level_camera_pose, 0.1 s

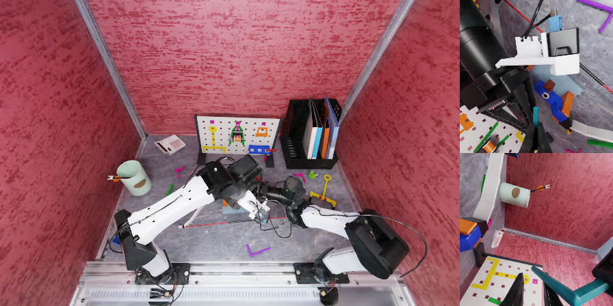R 64 665 368, -97 2 24, -8 -96 -27, 20. L 64 623 317, 34 90 29, -67 44 -59, 6. Camera 879, 1 77 63, 100 -2 0
R516666342403502524492404473020 L516656329534590529433544441006

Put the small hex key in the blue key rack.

R516673339402508520487403480020 L518647335540584538439555443000
